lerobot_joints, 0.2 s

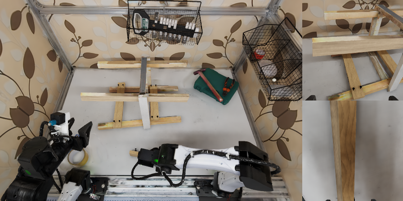R joints 78 90 59 -58 20 -3, 112 -59 78, 34 -5 -94, 93 -15 34, 36. L joints -9 18 51 -51 4 -3, 170 260 315, 93 -25 -28, -24 -97 7, 67. Camera -98 -1 873, 55 1 -83, 2 -100 0
{"right_j1.pos": 77.7, "right_j2.pos": 89.7, "right_j3.pos": 59.1, "right_j4.pos": -58.2, "right_j5.pos": 19.9, "right_j6.pos": -3.3, "right_grip.pos": 39, "left_j1.pos": -9.0, "left_j2.pos": 17.7, "left_j3.pos": 50.9, "left_j4.pos": -50.7, "left_j5.pos": 4.4, "left_j6.pos": -3.0, "left_grip.pos": 73}

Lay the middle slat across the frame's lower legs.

{"right_j1.pos": 77.4, "right_j2.pos": 90.9, "right_j3.pos": 57.9, "right_j4.pos": -55.3, "right_j5.pos": 20.2, "right_j6.pos": -3.7, "right_grip.pos": 38, "left_j1.pos": -9.0, "left_j2.pos": 17.7, "left_j3.pos": 50.9, "left_j4.pos": -50.7, "left_j5.pos": 4.4, "left_j6.pos": -3.0, "left_grip.pos": 73}
